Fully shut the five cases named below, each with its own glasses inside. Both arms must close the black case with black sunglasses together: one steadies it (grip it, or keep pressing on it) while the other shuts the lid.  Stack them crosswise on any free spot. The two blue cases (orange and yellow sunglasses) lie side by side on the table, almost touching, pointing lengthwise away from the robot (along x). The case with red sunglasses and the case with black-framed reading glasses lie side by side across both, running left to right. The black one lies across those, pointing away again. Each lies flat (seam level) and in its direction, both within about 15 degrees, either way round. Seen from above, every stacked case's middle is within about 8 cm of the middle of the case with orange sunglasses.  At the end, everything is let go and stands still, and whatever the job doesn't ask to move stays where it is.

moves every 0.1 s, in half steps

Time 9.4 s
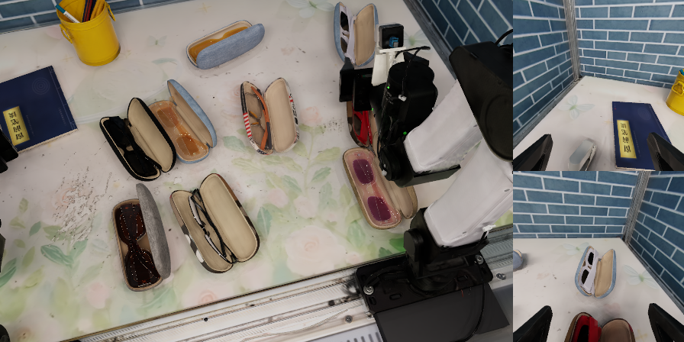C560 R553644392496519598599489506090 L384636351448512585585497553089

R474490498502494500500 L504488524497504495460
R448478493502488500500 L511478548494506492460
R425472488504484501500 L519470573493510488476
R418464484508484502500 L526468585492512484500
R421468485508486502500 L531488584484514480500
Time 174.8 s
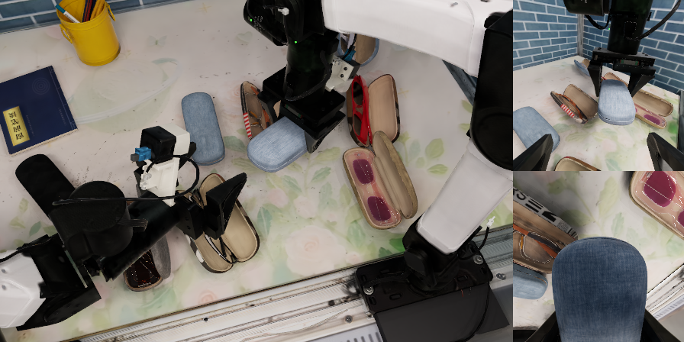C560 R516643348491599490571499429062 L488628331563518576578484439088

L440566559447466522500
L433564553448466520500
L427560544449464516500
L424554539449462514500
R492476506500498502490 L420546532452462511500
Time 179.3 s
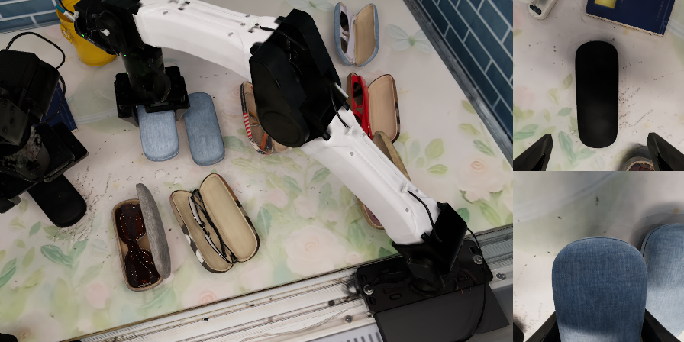C560 R456660370491600502597508523062 L416652338479595523571499570088

R498492500
R500492500
R500494500
R500494500
R500494500
R500494500
R500494500
R500494500
R500494500
R498494500
R500494500
R500494500
R500494500
R500496500
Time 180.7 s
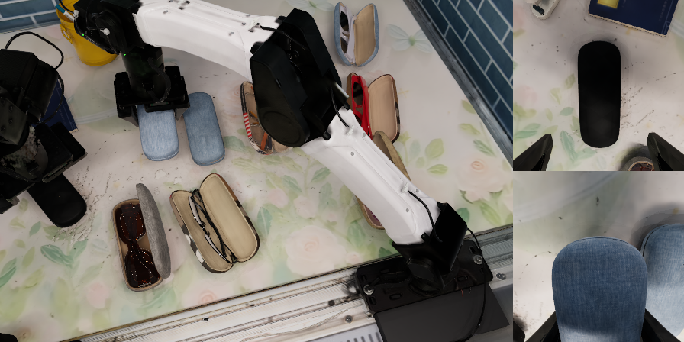C560 R456659370491600503597508523062 L416652338478595522571500570088

hold
hold
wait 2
R502510500495500495490
R504518499494500490490
R500536500492498490490
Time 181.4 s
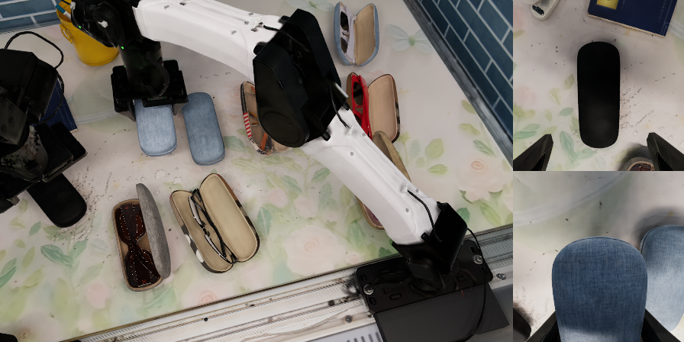C560 R455655371489599504597510523062 L416652338478595523571499570088

R505570495489498485490
R512586493488498481490
R510584492490498483490
R505572495493498488490
R502562499494498492490
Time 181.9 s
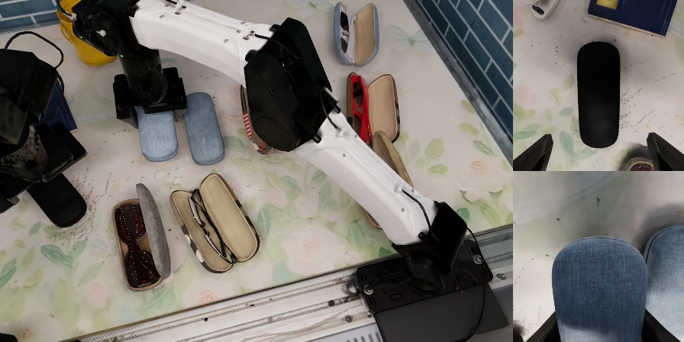C560 R456661370493600501597507522062 L416652338478595523571499570088

R505564497494498492490
R503564497494498492490
R505558497496498493490
R506548500495498495490
R513544499496498493490
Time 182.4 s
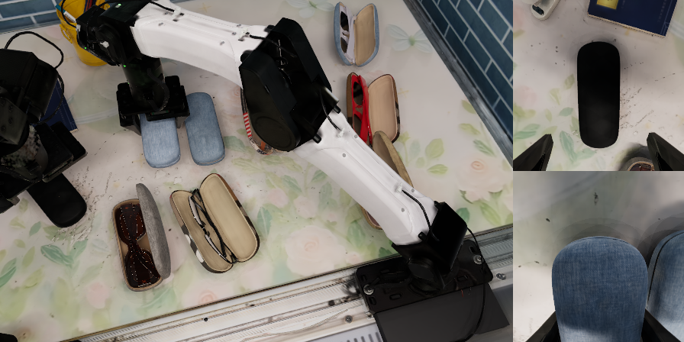C560 R456667370495600500597505522062 L416652338478595523571499570088

R514534501497498495490
R512524503
R507514506
R500500508
R502500507
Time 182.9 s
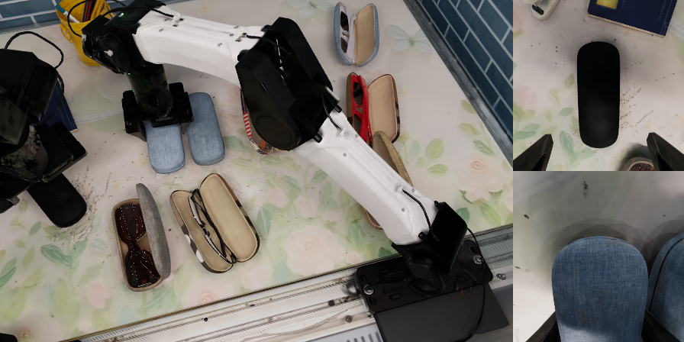C560 R458670370496600499597504523062 L416652338478595523571499570088

R503500505
R501500504
R503500505
hold
hold
hold
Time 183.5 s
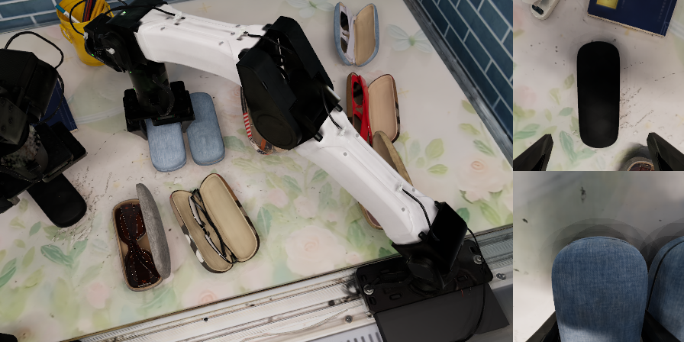C560 R458670371496600499597504523062 L416652338479595523571499570088

hold
hold
R497500497500500500514
R495500497500500500508
R495500497500500500506
R497502497
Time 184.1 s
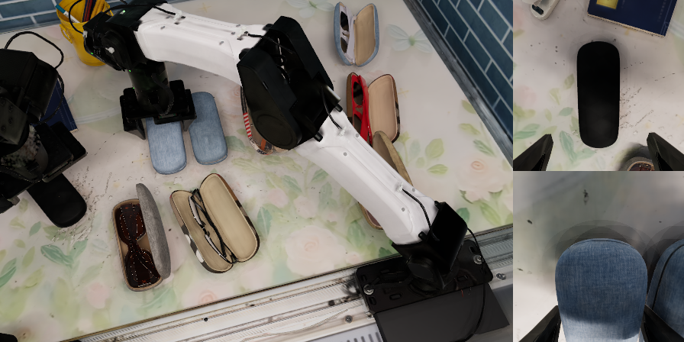C560 R457670371496600500597504523070 L416652338479595523571499570088

R497492497
R499480496500500502500
R499468498501500502500
R503466495501500502500
R500446492502500507500
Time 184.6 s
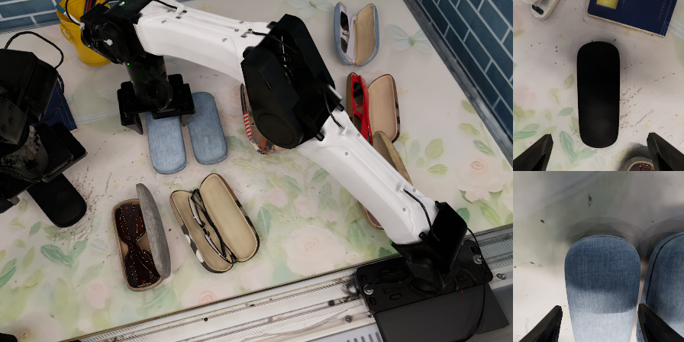C560 R457665371494600501597506523070 L416652338479595523571499570088

R496428491505498512500
R509412465504494516500
R521408439502488517500
R535428424498486516500
R526446422498484518500
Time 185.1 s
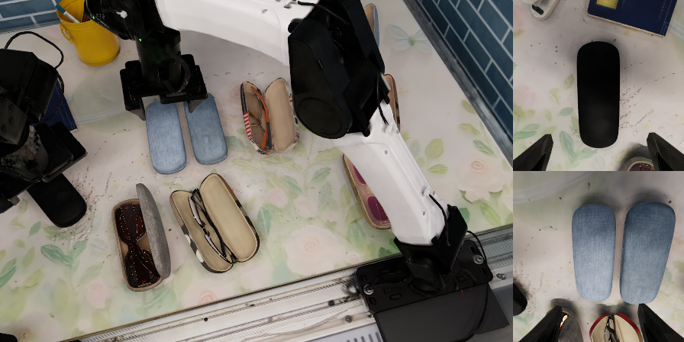C560 R464646363486599503596513527070 L416652338479595523571499570088

R518468428496484516500
R523490432497484514500
R531500432495484513500
R535502433495486513500
R535500434496486516500
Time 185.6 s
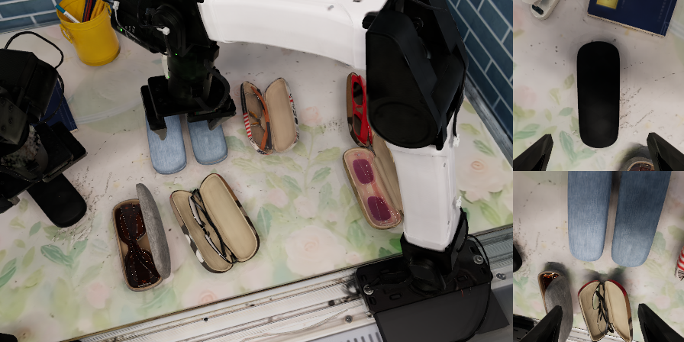C560 R474641350480598500592519534070 L416652338479595523571499570088

R533504434498486516500
R537512435499486514500
R538520437497486514500
R537526441497486512500
R534530445497488512500
